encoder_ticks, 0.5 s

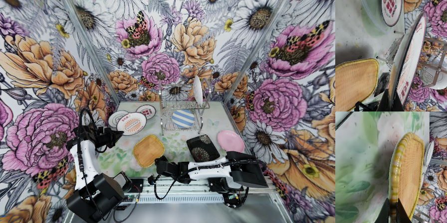R joints 83 101 52 5 24 -66, 123 122 84, 49 60 -63, 43 46 78, 10. L joints 41 66 57 -66 57 -26, 247 333 227, 65 -56 -52, 49 -22 84, 6. Camera -65 57 796, 65 -1 -76, -1 -100 0
2991,3192,2639,2106,2321,1295,10,2515,2801,2695,1298,2699,1753,6

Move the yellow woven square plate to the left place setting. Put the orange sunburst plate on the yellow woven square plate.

2775,3327,2792,2169,1790,938,0,2515,2790,2694,1366,2691,1741,0
